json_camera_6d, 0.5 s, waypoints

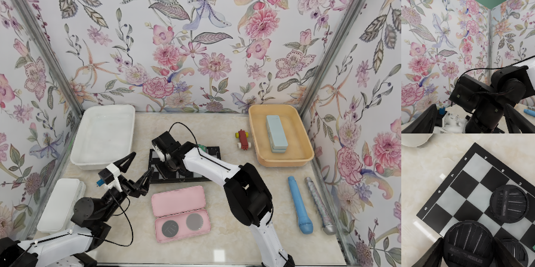R -133 136 948, -33 28 90, 75 -50 43, 60. L -183 92 723, 60 -78 17, 77 49 -41, 82. Camera 898, 1 -64 -77
{"right": {"position": [-0.133, 0.136, 0.948], "rotation": [-0.570, -0.820, 0.049, 0.753, -0.498, 0.430], "gripper": 0.060}, "left": {"position": [-0.183, 0.092, 0.723], "rotation": [-0.237, -0.376, -0.896, 0.767, 0.493, -0.410], "gripper": 0.082}}

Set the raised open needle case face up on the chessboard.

{"right": {"position": [-0.136, 0.154, 0.977], "rotation": [-0.560, -0.827, 0.050, 0.761, -0.490, 0.425], "gripper": 0.048}, "left": {"position": [-0.187, 0.095, 0.728], "rotation": [-0.221, -0.381, -0.898, 0.785, 0.477, -0.396], "gripper": 0.082}}
